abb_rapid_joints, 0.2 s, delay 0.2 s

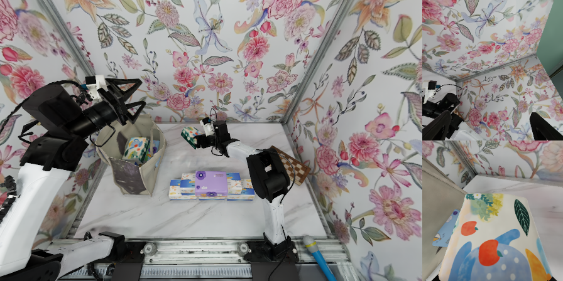R joints 24 122 84 8 -30 15, 493 11 138, 48 76 -43, 61 -65 -46, 77. L joints -11 72 91 -17 30 -70, 343 150 522, 76 -65 3, -26 -25 93, 94. Camera -59 -61 793, 64 0 -77, 0 -100 0
T_ROB_R: MoveAbsJ [24.4,121.9,84.2,8.1,-29.8,14.7], vmax, fine, tool0;
T_ROB_R: g_MoveTo 76.8;
T_ROB_L: MoveAbsJ [-11.1,71.8,90.6,-16.7,29.7,-70.2], vmax, fine, tool0;
T_ROB_L: g_MoveTo 93.8;

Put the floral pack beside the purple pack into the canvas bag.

T_ROB_R: MoveAbsJ [24.5,112.3,88.2,16.3,-39.1,47.2], vmax, fine, tool0;
T_ROB_R: g_MoveTo 70.0;
T_ROB_L: g_MoveTo 94.8;
